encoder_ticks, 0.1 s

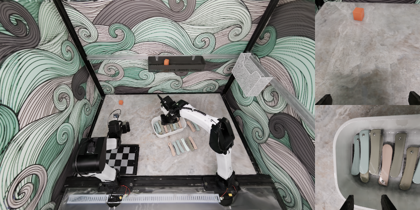R joints 39 117 102 -56 -7 23, 347 10 121, 16 29 -94, 33 -92 -23, 34. L joints 4 89 24 34 -3 -3, 379 332 63, 85 9 -52, 11 -99 1, 93. Camera -125 58 876, 64 0 -76, -1 -100 -1
2497,3381,3204,1406,1969,2306,34,2091,3064,2321,2432,2017,2018,93

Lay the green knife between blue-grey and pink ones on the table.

2481,3470,3255,1433,1955,2287,32,2091,3064,2321,2432,2017,2018,93
